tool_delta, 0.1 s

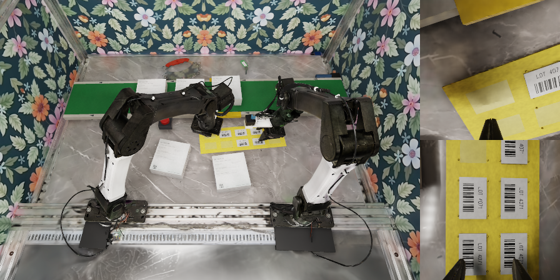R 186 800 469, -43 90 1, -9 -5 99, 41. L -12 800 468, 4 100 9, 96 -2 -27, 0. Camera 838, -1 88 48, 100 1 0

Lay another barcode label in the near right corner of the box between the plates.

R496484508506499504499 L488498507503495501500
